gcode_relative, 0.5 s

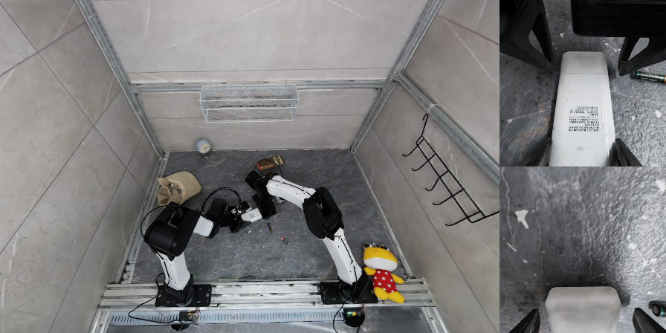R 340 -8 23, 0 1 -100, -92 -40 0, 78. L 306 74 17, 33 -75 -57, -91 -41 0, 53. Camera -105 55 907, 63 0 -78, -1 -100 -1

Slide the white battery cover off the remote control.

T1 G91 G1 X-0.2 Y-0.2 Z0.5 A0.1 B-0.1 C0.0 S44.3
T2 G91 G1 X0.4 Y0.1 Z0.2 A0.0 B0.0 C0.0 S39.7
